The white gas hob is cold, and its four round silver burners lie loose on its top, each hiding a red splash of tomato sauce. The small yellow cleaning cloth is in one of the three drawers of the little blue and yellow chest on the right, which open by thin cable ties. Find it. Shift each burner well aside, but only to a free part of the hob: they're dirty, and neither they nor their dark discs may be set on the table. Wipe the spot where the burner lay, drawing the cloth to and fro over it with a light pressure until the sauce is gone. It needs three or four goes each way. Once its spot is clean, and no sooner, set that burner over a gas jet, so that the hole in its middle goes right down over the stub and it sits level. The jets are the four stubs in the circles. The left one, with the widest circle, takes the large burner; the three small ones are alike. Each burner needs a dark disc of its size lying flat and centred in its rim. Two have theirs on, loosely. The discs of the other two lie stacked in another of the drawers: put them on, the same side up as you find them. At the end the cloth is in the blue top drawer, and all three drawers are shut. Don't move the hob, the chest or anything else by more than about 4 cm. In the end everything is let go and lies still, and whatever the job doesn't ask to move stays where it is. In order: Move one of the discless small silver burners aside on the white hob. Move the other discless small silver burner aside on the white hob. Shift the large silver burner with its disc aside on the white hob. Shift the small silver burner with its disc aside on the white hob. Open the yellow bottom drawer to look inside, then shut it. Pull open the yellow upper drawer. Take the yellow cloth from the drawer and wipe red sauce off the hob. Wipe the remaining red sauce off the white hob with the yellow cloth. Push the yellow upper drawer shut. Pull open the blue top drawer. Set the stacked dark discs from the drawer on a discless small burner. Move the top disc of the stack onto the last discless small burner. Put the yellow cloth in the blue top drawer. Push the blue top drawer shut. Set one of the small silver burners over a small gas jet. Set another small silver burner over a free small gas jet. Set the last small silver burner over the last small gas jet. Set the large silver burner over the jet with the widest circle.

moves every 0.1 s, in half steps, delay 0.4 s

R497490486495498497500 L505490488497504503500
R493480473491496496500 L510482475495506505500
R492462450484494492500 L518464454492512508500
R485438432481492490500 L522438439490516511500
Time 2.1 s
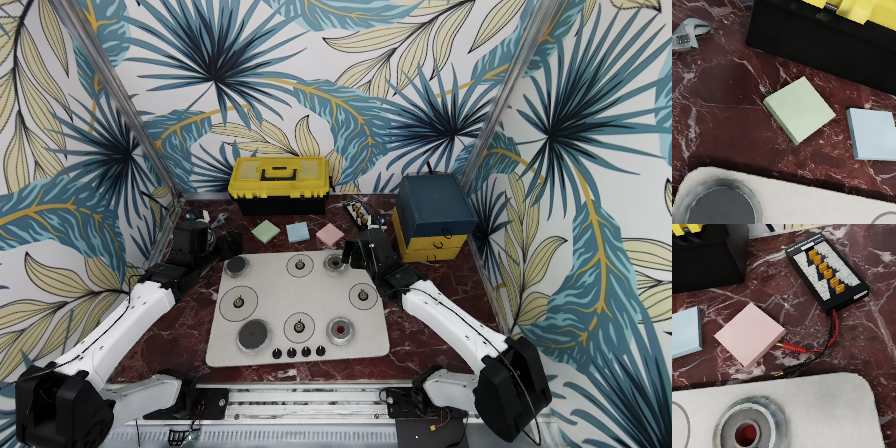C551 R525671367484559579598522504095 L423670370503558581594470518094

R485418405474490486500 L527414417488520517500
R492414383466490480500 L530410398482524521500
R498418369458490473500 L529420382476526527500
R509432360453492468500 L520432373470524530500
R518458372454496464500 L515440371467522533500
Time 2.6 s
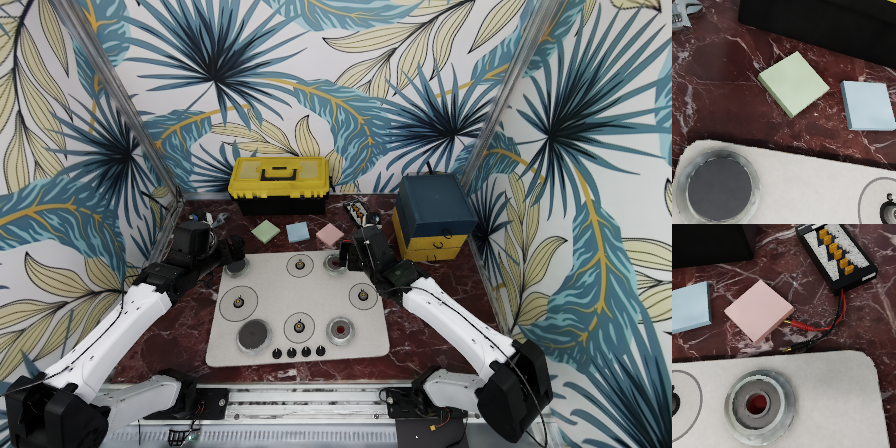C551 R521666361482566573598518508095 L427667364506563578595474514094

R527476382455498462500 L509444370465520535500
R534488405463502466500 L500456385467514535500
R537488423470502470500 L492468399469510532500
R539496449482506478500 L480482418476504529500
R536502469487506482500 L476486436481500525500
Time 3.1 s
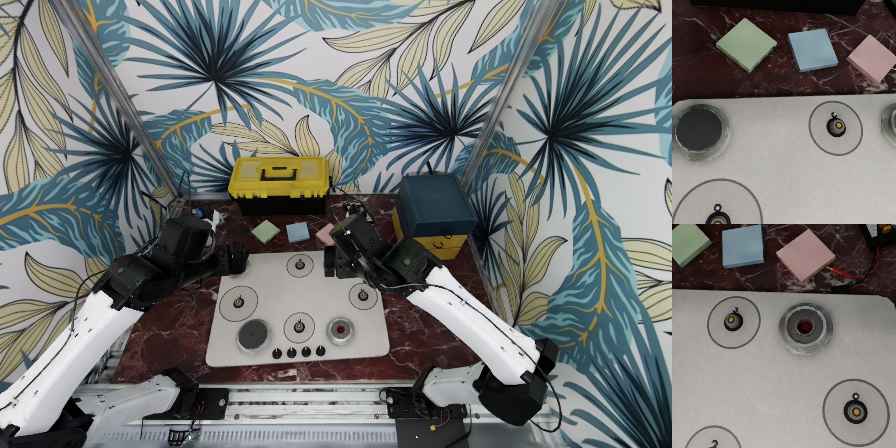C551 R512644340478579557597513518095 L439646344516570569599484494094

R530504480493506487500 L471496458488496519500
R522500488498504490500 L472500478493494514500
R515498494499502494500 L473502490497492511500
R513496495 L480498495500494508500
R512496497 L483496498501496506500
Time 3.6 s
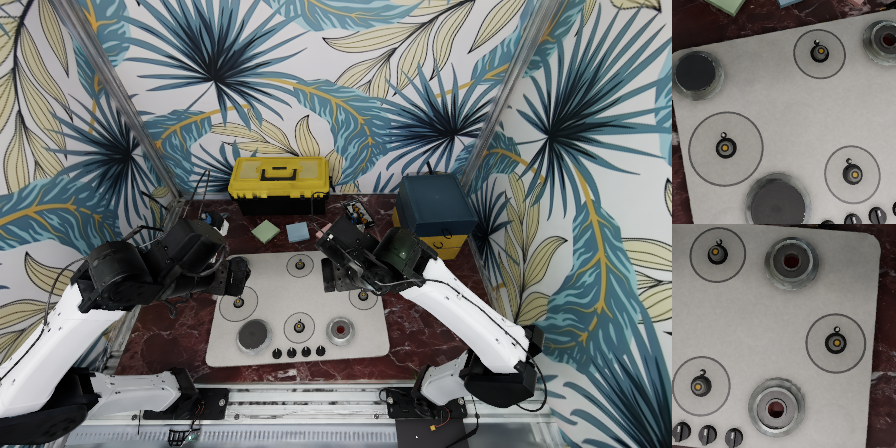C551 R514642330487588545598505518095 L444638328514581557598495483094

R508496498 L487494499501496504500
R504498499 L490494500
L492496502
L496500501
hold
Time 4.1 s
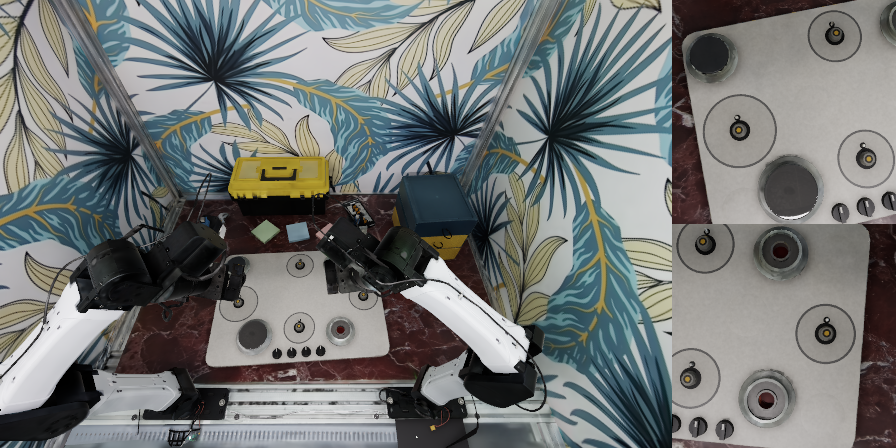C551 R516642329490589544599503517095 L441638326510583554599499485094

hold
hold
hold
R498518499500494500477
R497534495500486498477
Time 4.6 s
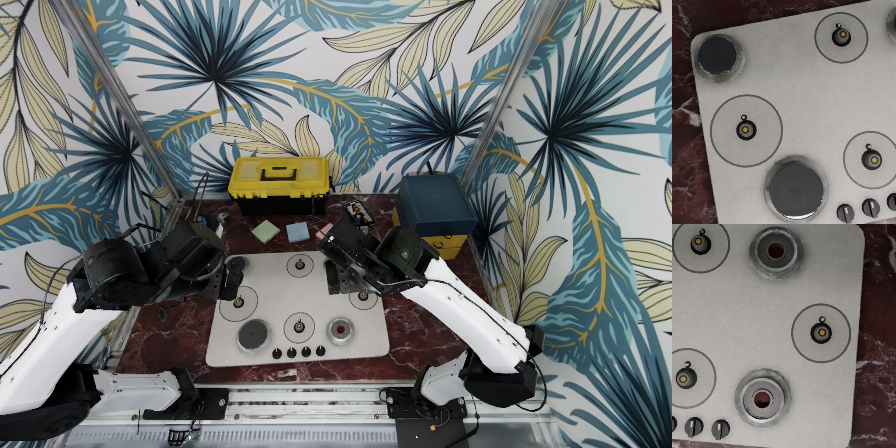C551 R517642329491589544599502517095 L440637326508583555599500486094

R493566487497472497488
R489580482496460499500
R482606476492446502500
R473622474490436502500
R467636473488426503500
R459638475489422505500
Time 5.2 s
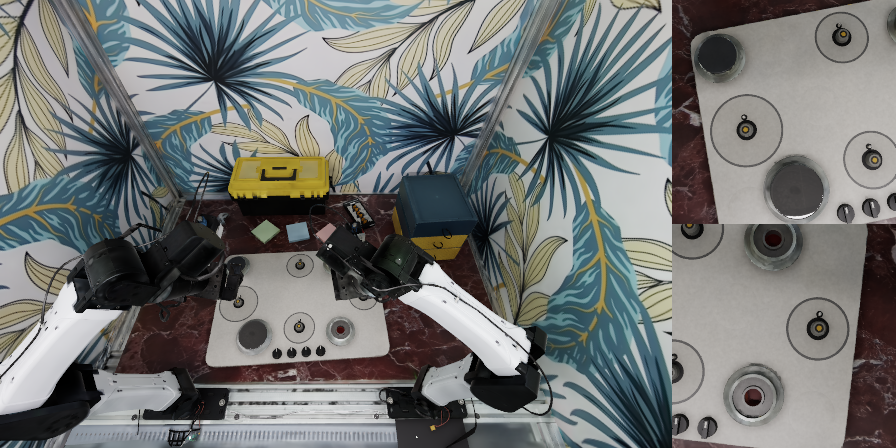C551 R517649328493590542597498522073 L440637326508583555599500486094

R458620479492428508500
R456600482495434512500
R460570487498446515500
R465552490498456515500
R472526495499470515500
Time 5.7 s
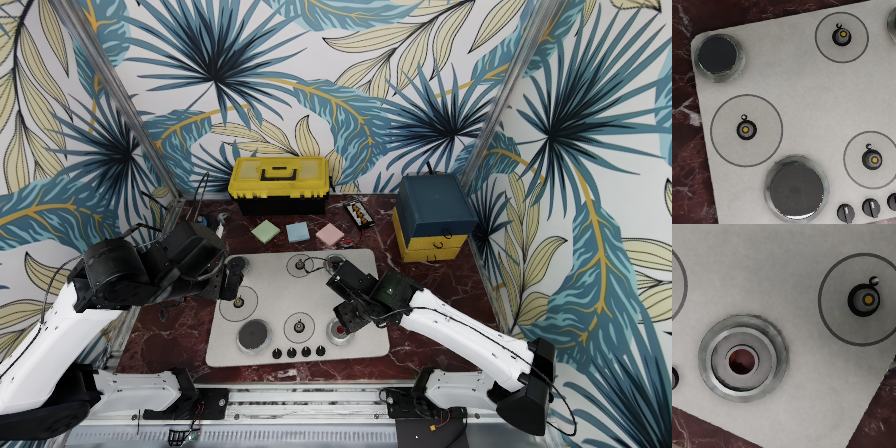C551 R517677322487595528583495556073 L440638326508583555599500486094

R479510497499480513500
R487504497499488511500
R493504496498492507500
R496506493498494507500
R498506492495494505500
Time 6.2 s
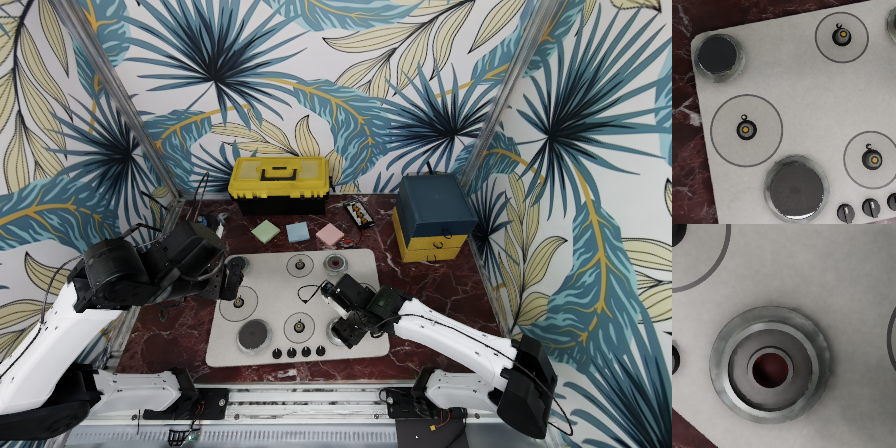C551 R513691321479595521565497576073 L440638326508583555599500486094

R499504494497496505500
R497500497
R497500497
hold
hold
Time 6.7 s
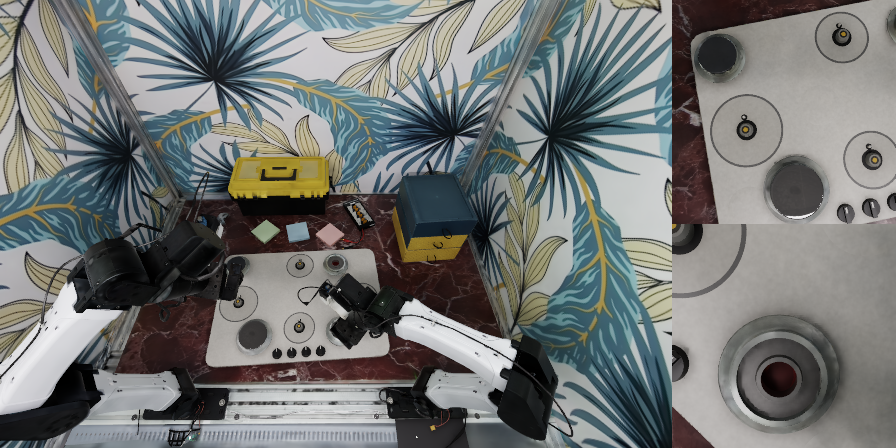C551 R512691321476595520563499578073 L440638326508583555599500486094

hold
R492528508
R482556517498500499500
R478574520
R474576521
R478560518
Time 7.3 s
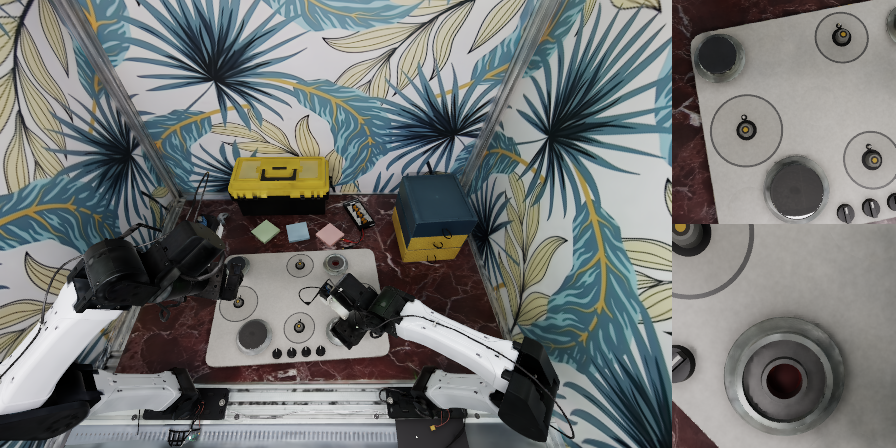C551 R511691320474595520562501579073 L440637326508583555599500486094

R482550517
R487538514
R490530511
R493524506
R495522505
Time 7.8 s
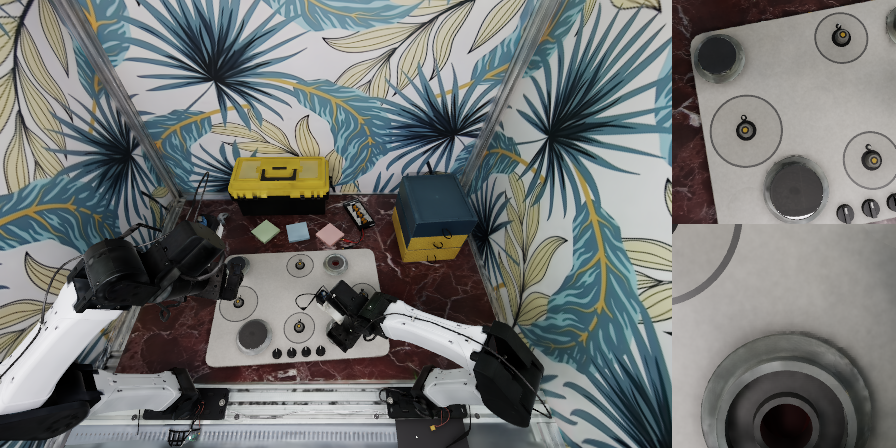C551 R509705322476596517562501579073 L440637326508583555599500486094

R499518502
R499514502
R500512502
R502512500
R504512499497500495500
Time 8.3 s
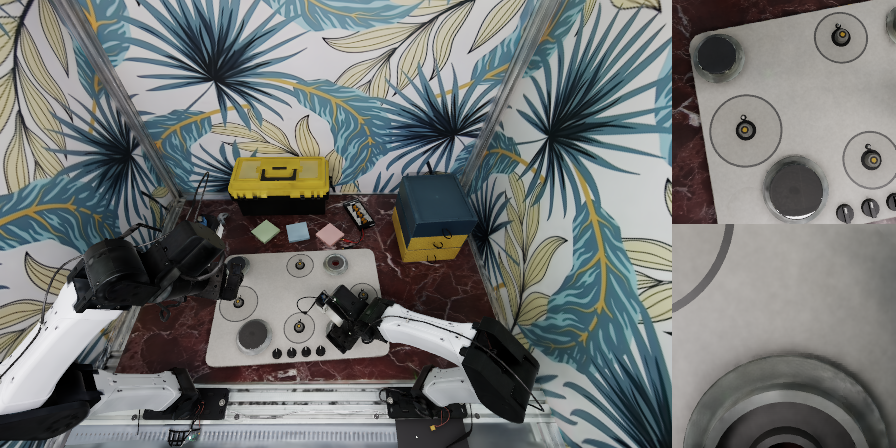C551 R508710323474595519562501579073 L440637326508583555599500486094

R504512499497500495500
R506512499497500495500
R505512497497500495500
R505512497497500495500
R507512496497500495500
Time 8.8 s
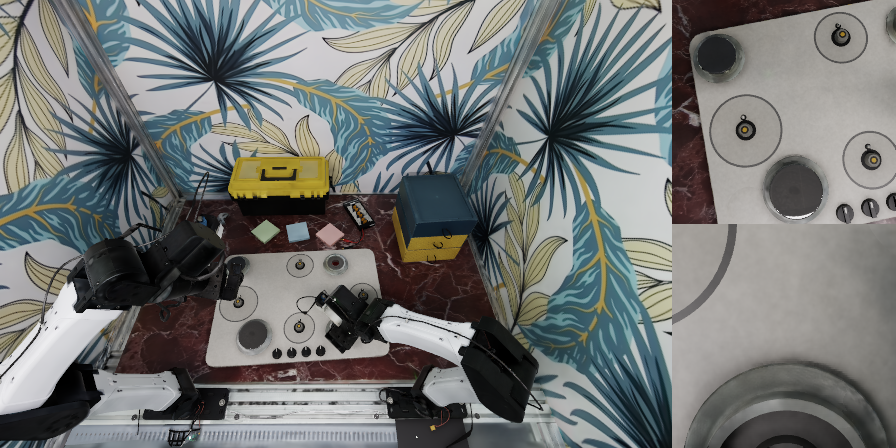C551 R507710323473594520561501579073 L440637326508583555599500486094

R507512496497500495500
R507512496496500493500
R507510496497500495500
R504504499497500495494
R502498500497500495494
R504498499496500493488
R505498497496502493488
R505498497497502495488
R505498497497502495488
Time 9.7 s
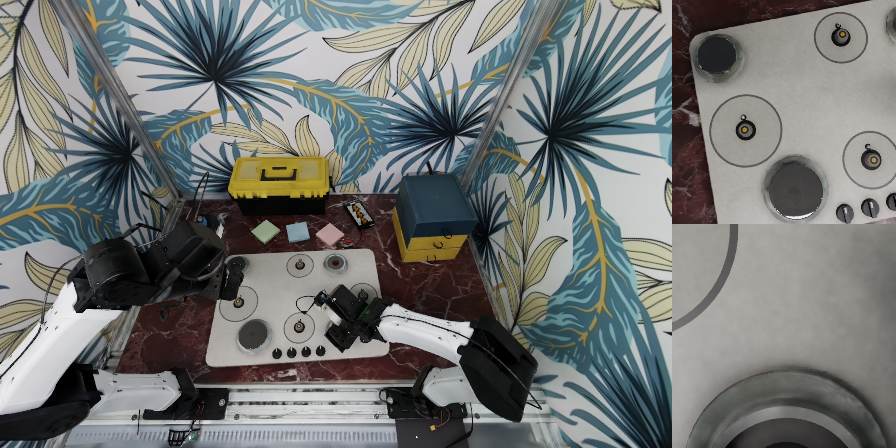C551 R507710324472594520561501579069 L440637326508583555599500486094

R506498499499502496494
R506498499499502496494
R506470499499502496494
R504444499500502498504
R501426522500506500500
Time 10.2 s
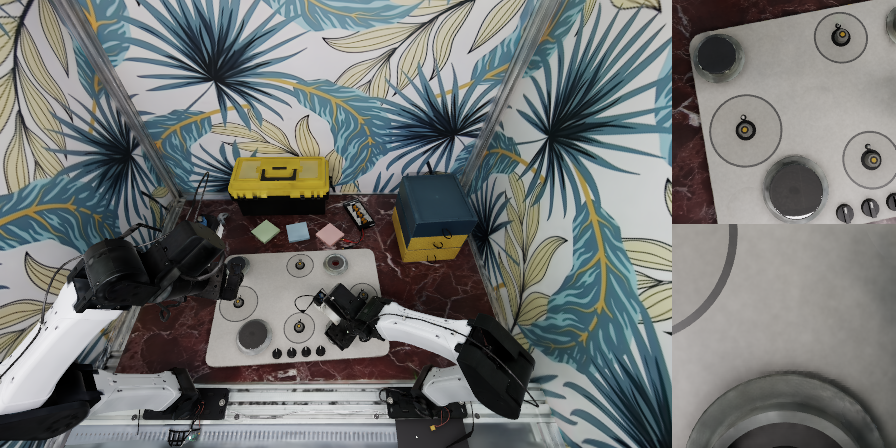C551 R506710324473594519561501579063 L440637326508583555599500486094

R496412550505512505500
R501432595506524507500
R507462628503534505500
R510500633502534501500
R504514625502530501500
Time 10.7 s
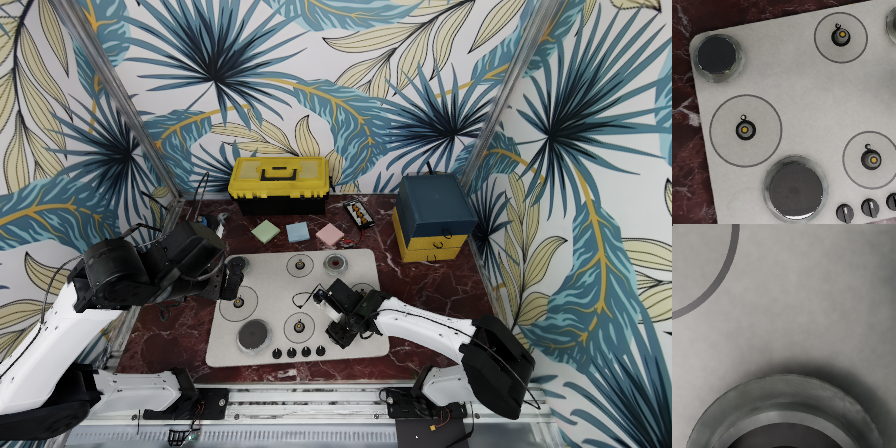C551 R508704324477596516562501578063 L440637326508583555599500486094

R491524582508516506500
R482528554513506509500
R481526530513502509500
R486528520510500508500
R488524517510500506500
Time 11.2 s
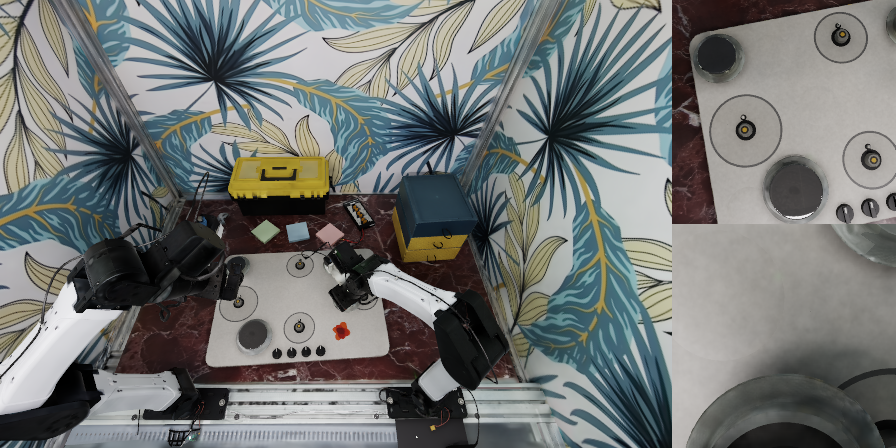C551 R512703346484597519579501561063 L440637326508583555599500486094

R489518515510500506500
R487506515510500506500
R489500515508500506500
R491500513508500506500
R492500510505500505500
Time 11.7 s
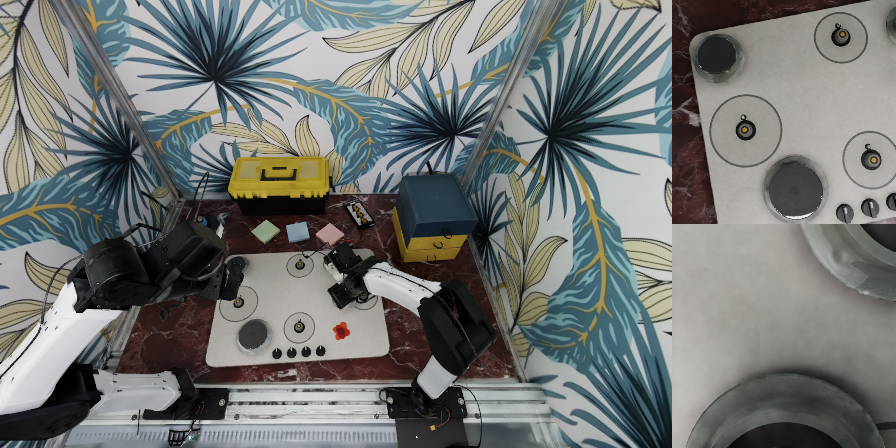C551 R511709349484596521580501560063 L440637326508583555599500486094

R494500508505500505500
R494500508505500505500
R496500507505500503500
R497500503
hold
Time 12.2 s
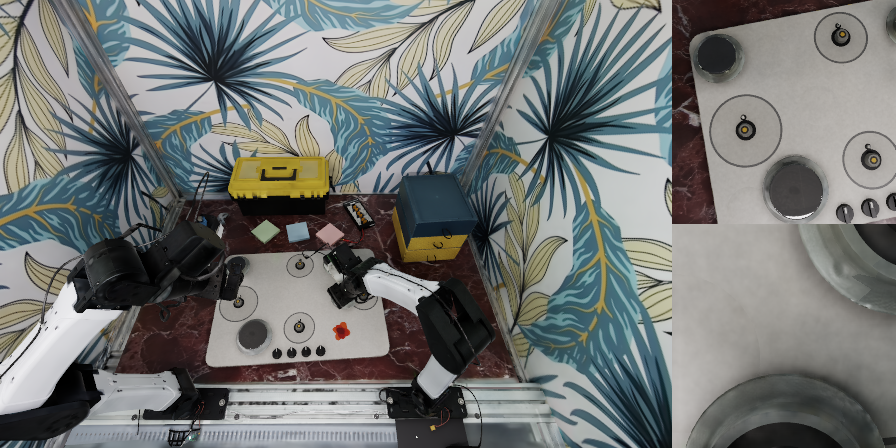C551 R511710350482596522580501560063 L440637326508583555599500486094

hold
hold
hold
hold
R502500500500500500514
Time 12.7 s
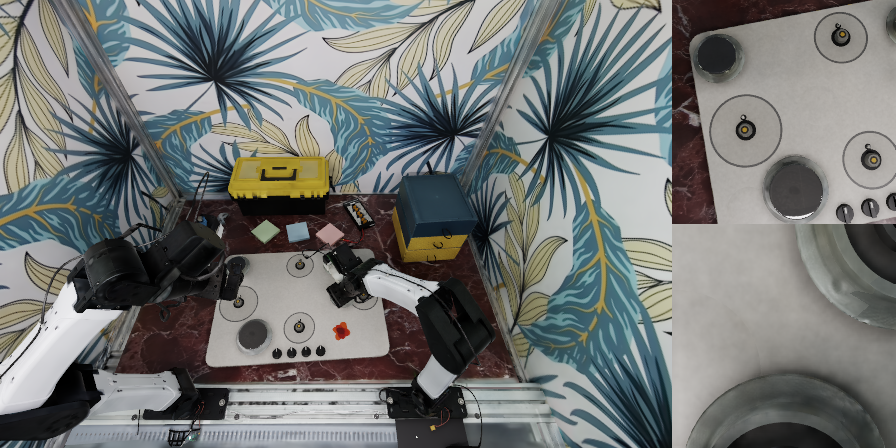C551 R510710351481595524580501560063 L440637326508583555599500486094

R502500500500500500514
R501500498500500500510
hold
hold
hold
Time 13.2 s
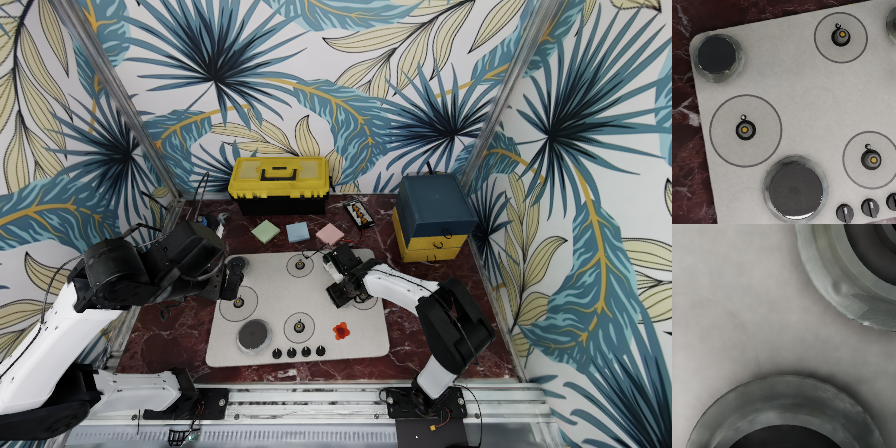C551 R510710352481595525580501560071 L440637326508583555599500486094

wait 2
R501478498
R501456498
R500420500
R494388510
R487384557505506505500
R487404590505512503500
R490444603500514502500
R497484597495514497500
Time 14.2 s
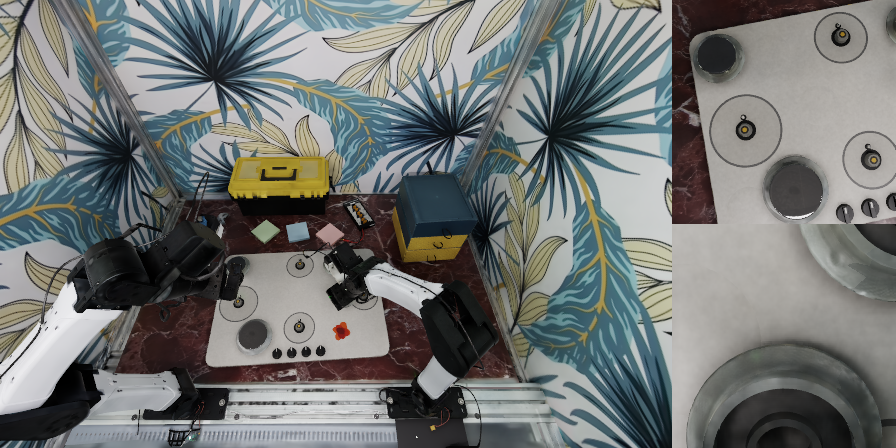C551 R511706350483596522580501560075 L440637326508583555599500486094

R497502573495510497500
R493498562498508499500
R492490541
R491488529
R492490516
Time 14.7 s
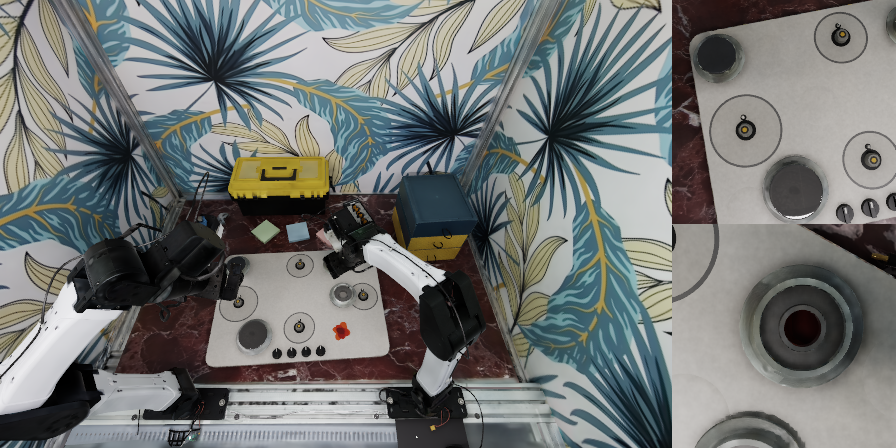C551 R509692366483595526585501553075 L440637326508583555599500486094

R492492516
R492490518
R490490519
R492492516
R496496509
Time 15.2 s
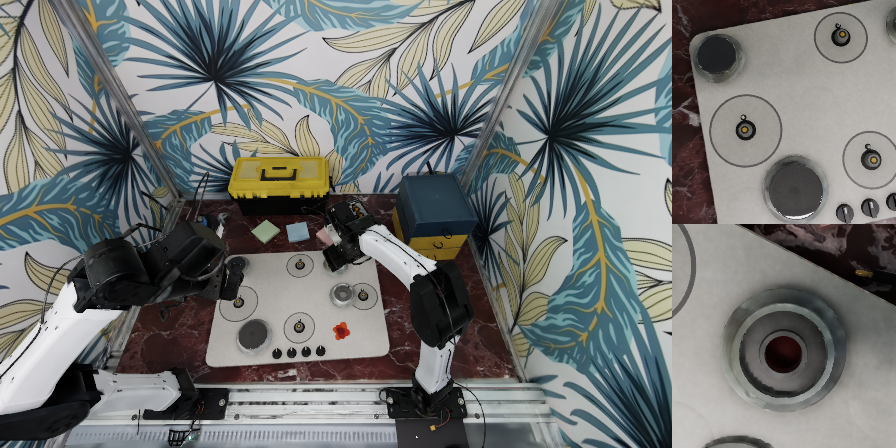C551 R509692370485596524586501552075 L440637326508583555599500486094

R497500505
R499500504
R499498504
R499498502
R499498502
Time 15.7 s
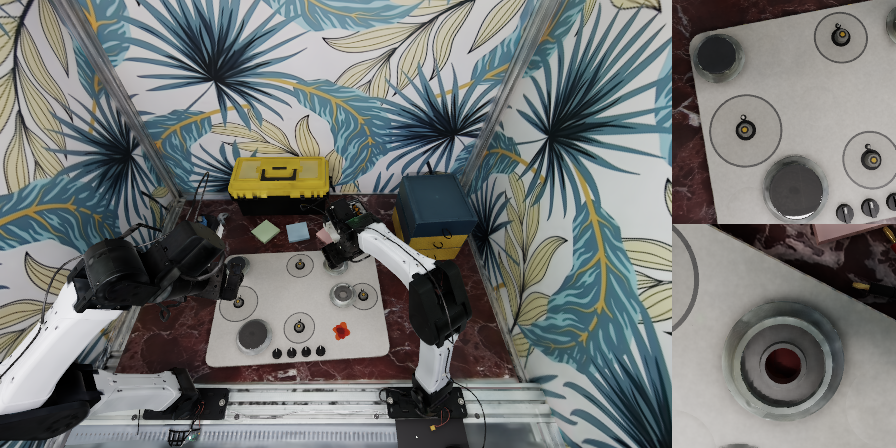C551 R508691372484595526586501552075 L440637326508583555599500486094

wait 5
R489526515
R479552530500498502500
R476572535
R479576532
R486562520
R494556510
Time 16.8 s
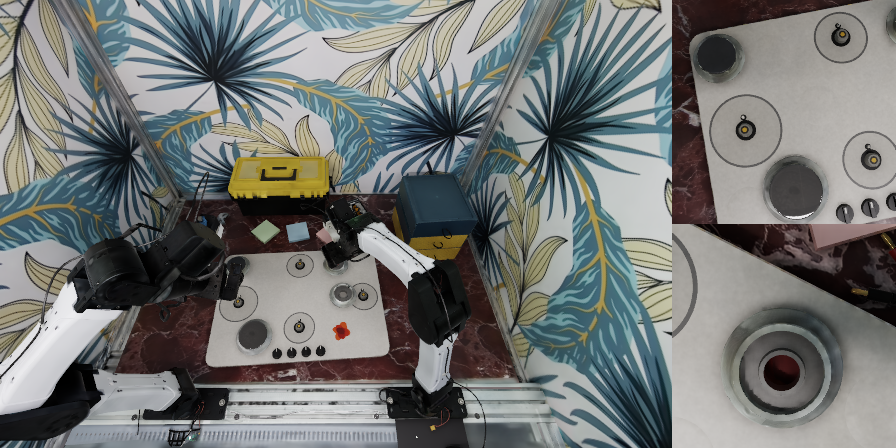C551 R508693374484595526586501551075 L440637326508583555599500486094

R500550498
R501546496
R501534494
R502524493
R504520491
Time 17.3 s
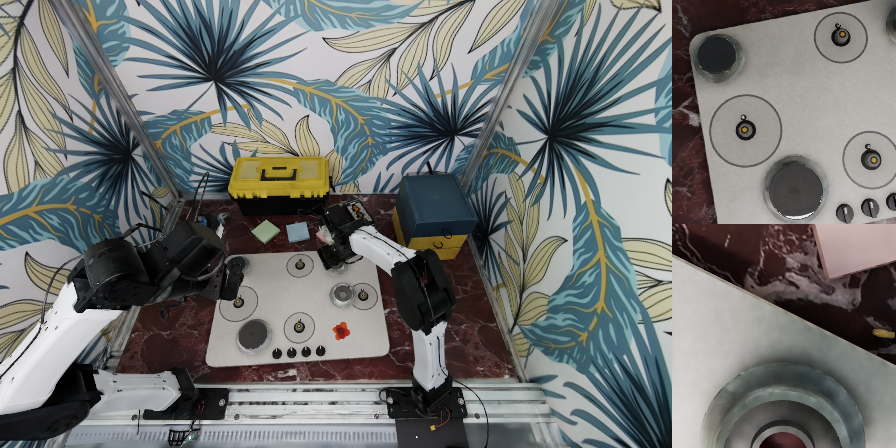C551 R504704379483595527586501551075 L440637326508583555599500486094

R505520488
R505520486495498497500
R504520484495498497500
R505518486495498497500
R502510491
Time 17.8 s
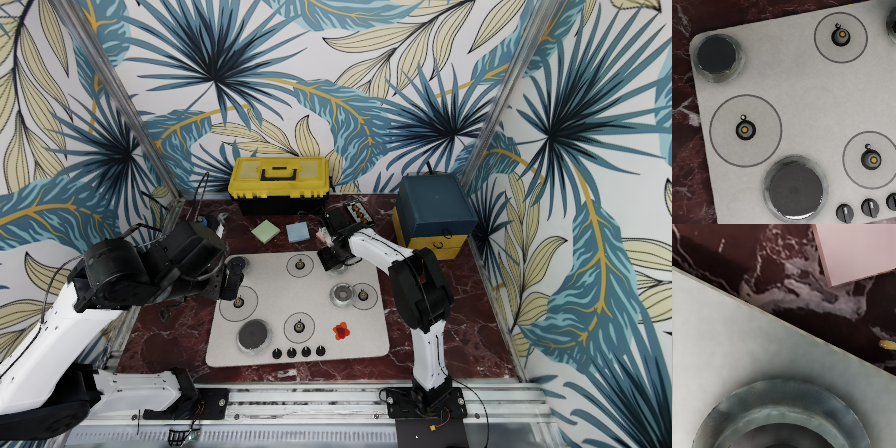C551 R504707380482594529586501551075 L440637326508583555599500486094

R499504496
hold
hold
R500502498500498500494
R500502498500498500494
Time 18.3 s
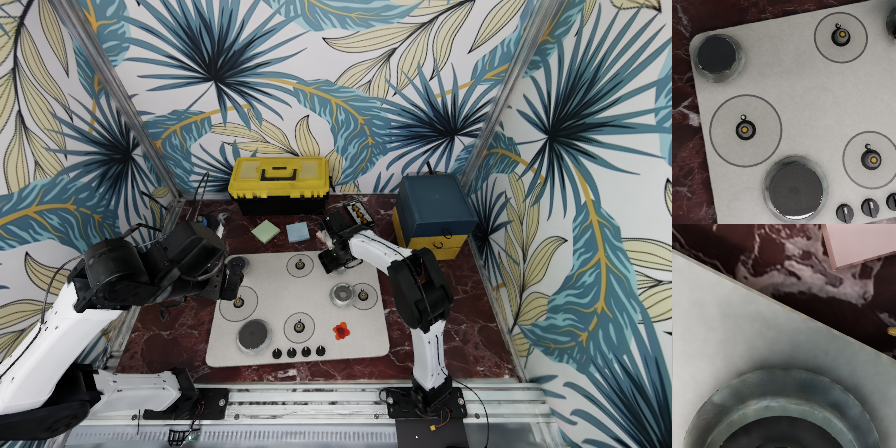C551 R505709378483595527586501551075 L440637326508583555599500486094

R500502498500500500488
R500498500500500500488
R500498502500500500488
R500498502500500500488
R500498500500500500494
R498498500500500500494
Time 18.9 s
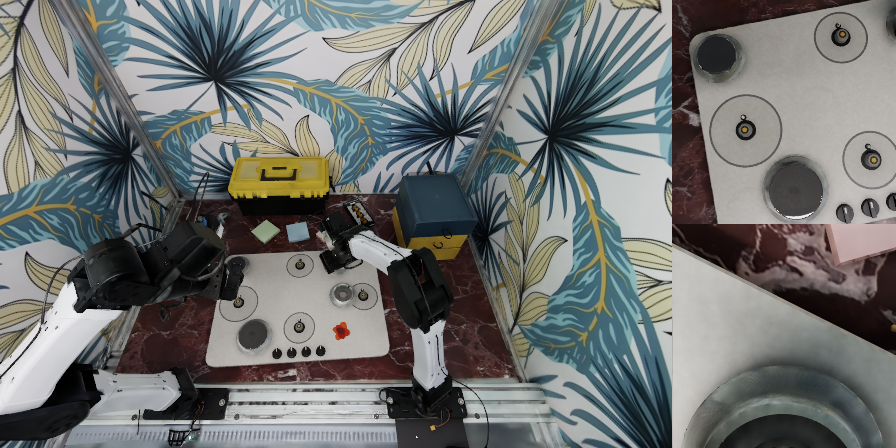C551 R505710378483595526586501551065 L440638326508583555599500486094

R500474500500500500494 L483508498500494500500
R500450500500500500504 L466514496498488500500
R489428490500496500500 L439522488498476499500
R476408485502494501500 L418522485497466495500
R445422454505482503500 L391532477496456493500
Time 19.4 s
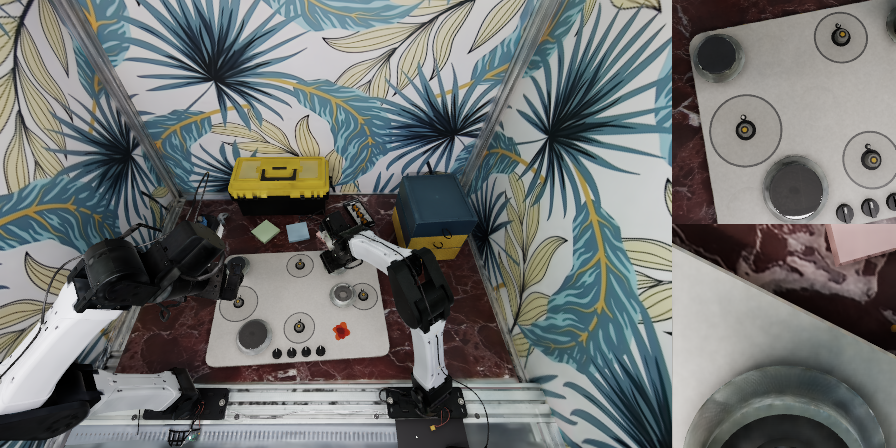C551 R505710378483595526586501551063 L440638326508583555599500486094

R415436422505470503500 L374542473494448491500
R395450398505464503500 L367550469490444492500
R394462394505462503500 L371550468490448492500
R419486413502470501500 L378550472490454494500
R441504434502478501500 L383552475492462494500
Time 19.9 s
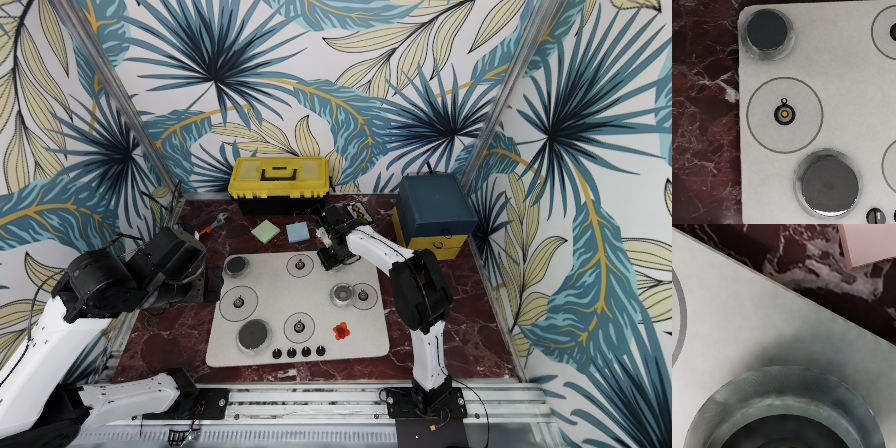C551 R501703375483596524583501555063 L425644324496585552600500507094

R469518466505488503500 L388552482492468494500
R485532487505496505500 L388548488495472495500
R492528500505498505500 L403538497500480498500
R489522505505500505500 L410534504500484498500
R486512510507500504500 L430524509502490500500
